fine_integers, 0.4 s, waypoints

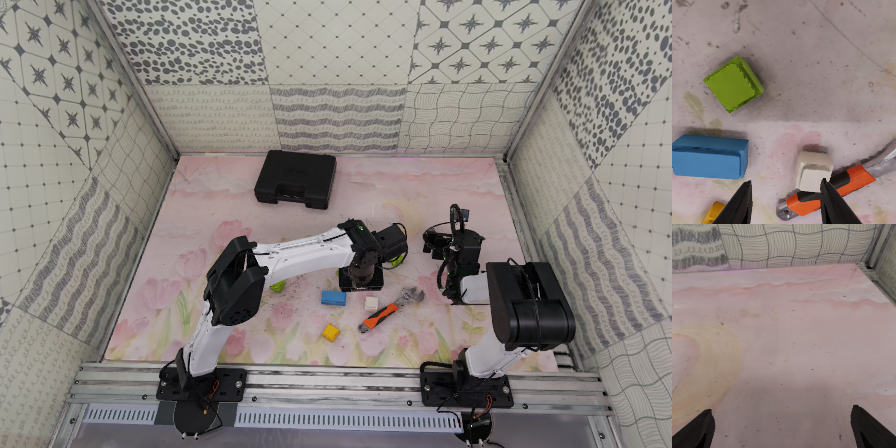R 385 -313 68, 90 -9 -42, -11 -99 -2, 93. L 224 -67 69, 12 -2 -99, 4 -100 2, 47. Camera -160 -33 898, 57 3 -82, 2 -100 -2
38511,-31306,6762,26069,-1554,16651,9340,22374,-6652,6876,31145,616,1808,4685

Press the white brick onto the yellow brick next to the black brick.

38513,-31307,6765,26067,-1555,16652,9340,20358,-9081,5735,31520,506,7,4598
